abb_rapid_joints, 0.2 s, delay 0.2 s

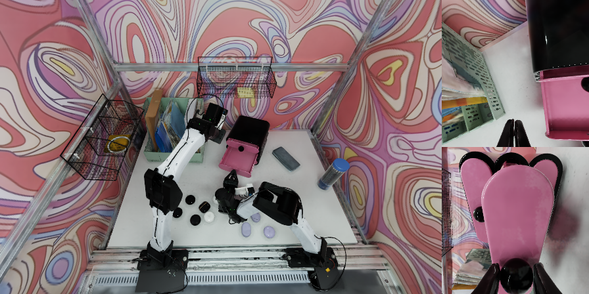R joints 61 130 59 60 77 98, 354 -2 90, 96 -28 -4, -5 -3 -100, 30. L joints -27 116 123 -57 -9 6, 477 84 258, 62 -15 -77, -45 -87 -19, 0. Camera -127 67 881, 64 -1 -77, -1 -100 0
T_ROB_R: MoveAbsJ [61.2,130.5,59.1,59.9,76.7,98.3], vmax, fine, tool0;
T_ROB_R: g_MoveTo 30.1;
T_ROB_L: MoveAbsJ [-27.4,116.3,122.6,-57.4,-8.5,6.5], vmax, fine, tool0;
T_ROB_L: g_MoveTo 0.0;

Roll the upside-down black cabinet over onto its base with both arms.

T_ROB_R: MoveAbsJ [62.9,130.2,58.9,58.4,75.4,101.1], vmax, fine, tool0;
T_ROB_R: g_MoveTo 47.8;
